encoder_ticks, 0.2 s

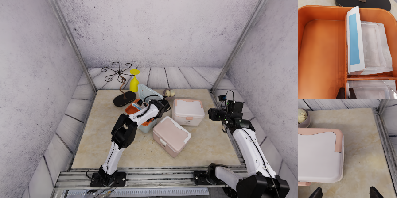R joints -10 62 57 -35 -5 -4, 329 -352 245, 76 -5 -65, -7 -100 0, 62. L joints -43 125 105 -69 -44 -94, 398 100 130, 49 50 -71, 77 -64 8, 3. Camera -121 75 900, 65 -2 -76, -2 -100 1
1931,2758,2692,1647,1994,2001,62,1561,3471,3248,1266,1549,978,3

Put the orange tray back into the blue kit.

1931,2758,2692,1647,1994,2001,62,1561,3475,3248,1265,1556,973,0
